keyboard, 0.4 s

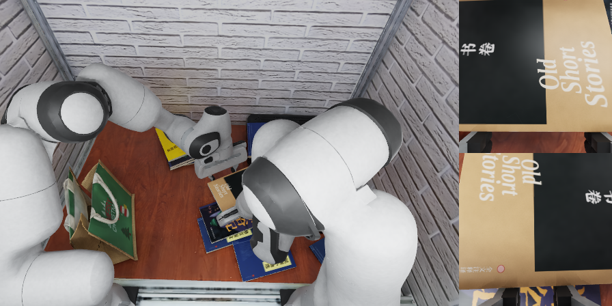R 68 823 409, -11 95 28, 89 -3 46, 26. L -3 810 556, 9 98 -17, -89 0 -46, 75. Camera 891, 2 78 63, 100 -3 0

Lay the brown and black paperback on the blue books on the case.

R> a26 r13 s2 i2 j2 x1 L> a27 r8 s2 k3 l1 z2
